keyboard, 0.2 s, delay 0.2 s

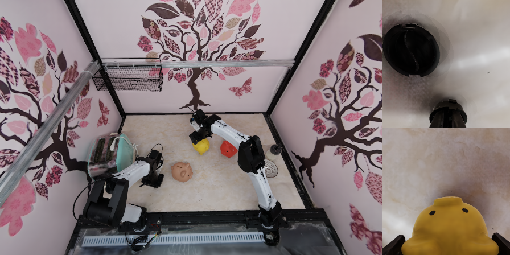R 47 786 579, -20 94 29, 82 -1 58, 89. L -201 869 315, 0 100 -1, 97 0 -23, 7. Camera 883, 0 76 65, 100 0 0

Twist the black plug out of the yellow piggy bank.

R> d3 r19 s6 L> d1 r26 w2 x1
